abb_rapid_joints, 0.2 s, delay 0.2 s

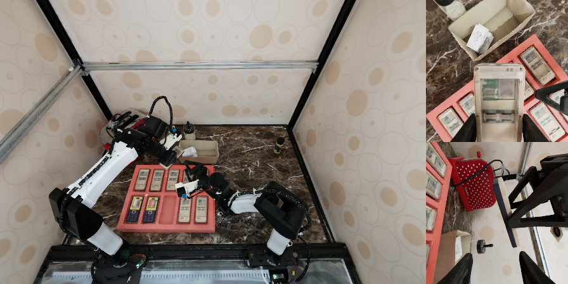R joints 51 97 37 60 4 -84, 306 48 197, 69 73 0, 9 -8 99, 56. L joints -26 94 95 -66 5 10, 336 120 229, 35 -26 -90, -61 -79 0, 48. Camera -129 -55 885, 64 -1 -77, -1 -100 0
T_ROB_R: MoveAbsJ [50.8,97.0,37.0,59.9,3.7,-83.7], vmax, fine, tool0;
T_ROB_R: g_MoveTo 55.6;
T_ROB_L: MoveAbsJ [-26.3,93.8,94.7,-65.5,4.6,9.7], vmax, fine, tool0;
T_ROB_L: g_MoveTo 48.3;

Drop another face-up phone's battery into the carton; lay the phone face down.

T_ROB_R: MoveAbsJ [43.4,100.9,36.1,67.3,-2.0,-61.0], vmax, fine, tool0;
T_ROB_R: g_MoveTo 56.0;
T_ROB_L: MoveAbsJ [-33.0,84.4,76.5,-58.7,-2.7,-10.4], vmax, fine, tool0;
T_ROB_L: g_MoveTo 37.3;
